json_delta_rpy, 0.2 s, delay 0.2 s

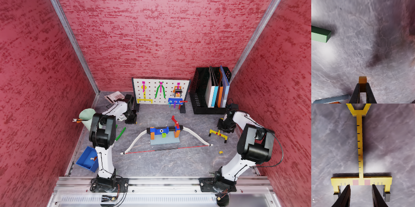R 327 -422 52, 13 -8 -99, -47 -88 1, 32. L 395 202 46, 7 -22 -97, 99 -10 9, 11. Camera -111 64 879, 63 -2 -77, -1 -100 2

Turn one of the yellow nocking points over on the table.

{"left": {"position": {"x": 2.0, "y": -1.7, "z": 0.8}, "rotation": {"roll": 4.0, "pitch": -2.4, "yaw": -6.5}, "grip": 0.00}}
